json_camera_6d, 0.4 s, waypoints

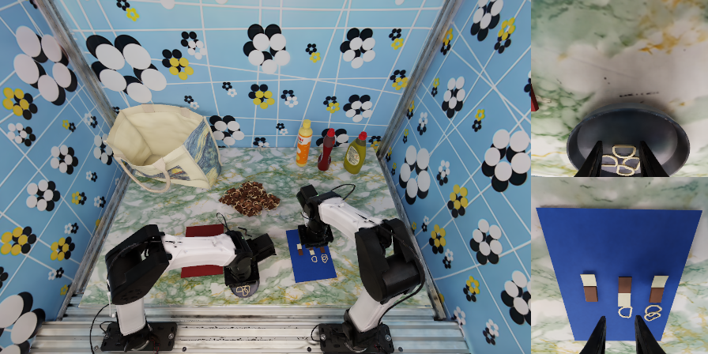R 157 230 885, 1 65 76, 99 -9 7, 25. L -73 338 849, -1 64 76, 99 -13 11, 33. Camera 886, -1 -63 -77
{"right": {"position": [0.157, 0.230, 0.885], "rotation": [-0.117, -0.758, 0.641, 0.993, -0.095, 0.068], "gripper": 0.025}, "left": {"position": [-0.073, 0.338, 0.849], "rotation": [-0.170, -0.754, 0.635, 0.985, -0.126, 0.114], "gripper": 0.033}}

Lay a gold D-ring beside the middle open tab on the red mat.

{"right": {"position": [0.156, 0.228, 0.885], "rotation": [-0.121, -0.762, 0.636, 0.993, -0.101, 0.067], "gripper": 0.024}, "left": {"position": [-0.072, 0.337, 0.850], "rotation": [-0.165, -0.756, 0.633, 0.986, -0.128, 0.104], "gripper": 0.034}}
